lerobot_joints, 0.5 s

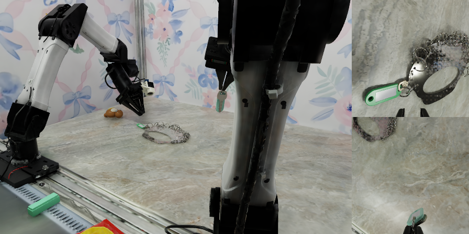R joints 29 71 74 -64 -10 5, 242 -141 235, 34 38 -86, 48 -86 -19, 2. L joints 8 122 91 -62 38 16, 400 269 61, 5 -62 -79, -11 -79 61, 13. Camera -304 -423 361, 76 57 -31, 60 -80 -1
{"right_j1.pos": 28.9, "right_j2.pos": 70.5, "right_j3.pos": 73.9, "right_j4.pos": -64.0, "right_j5.pos": -10.3, "right_j6.pos": 4.6, "right_grip.pos": 3, "left_j1.pos": 8.2, "left_j2.pos": 122.4, "left_j3.pos": 90.9, "left_j4.pos": -61.8, "left_j5.pos": 37.9, "left_j6.pos": 16.0, "left_grip.pos": 14}

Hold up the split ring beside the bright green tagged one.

{"right_j1.pos": 27.7, "right_j2.pos": 72.1, "right_j3.pos": 75.1, "right_j4.pos": -64.2, "right_j5.pos": -6.2, "right_j6.pos": 10.9, "right_grip.pos": 0, "left_j1.pos": 8.0, "left_j2.pos": 122.4, "left_j3.pos": 91.0, "left_j4.pos": -62.0, "left_j5.pos": 38.0, "left_j6.pos": 16.0, "left_grip.pos": 14}
